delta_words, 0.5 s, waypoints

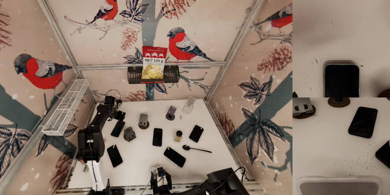R 57 796 154, -19 46 87, 98 1 21, 66. L -233 773 540, 13 90 41, 95 0 -31, 92. Camera 893, -1 72 69, 100 1 0

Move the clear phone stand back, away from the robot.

R left 5 up 11 away 48 tipaway 0 close 15 L right 0 tipaway 0 open 1
